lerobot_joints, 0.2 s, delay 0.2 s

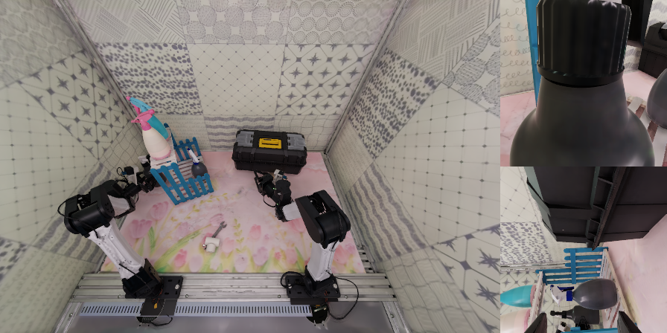R joints 20 110 40 66 -17 88, 442 -97 134, 80 59 -8, -6 -5 -100, 50. L joints 35 128 61 61 66 2, 475 451 103, 85 -52 -4, -52 -85 7, 66. Camera -47 -60 802, 64 -1 -77, 0 -100 0
{"right_j1.pos": 19.6, "right_j2.pos": 110.2, "right_j3.pos": 40.3, "right_j4.pos": 65.6, "right_j5.pos": -17.4, "right_j6.pos": 88.1, "right_grip.pos": 54, "left_j1.pos": 35.1, "left_j2.pos": 128.3, "left_j3.pos": 60.6, "left_j4.pos": 60.9, "left_j5.pos": 66.5, "left_j6.pos": 2.3, "left_grip.pos": 71}

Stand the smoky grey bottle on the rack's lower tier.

{"right_j1.pos": 19.6, "right_j2.pos": 110.2, "right_j3.pos": 40.3, "right_j4.pos": 65.6, "right_j5.pos": -17.4, "right_j6.pos": 88.1, "right_grip.pos": 53, "left_j1.pos": 35.7, "left_j2.pos": 128.3, "left_j3.pos": 62.1, "left_j4.pos": 64.3, "left_j5.pos": 66.4, "left_j6.pos": 2.3, "left_grip.pos": 26}
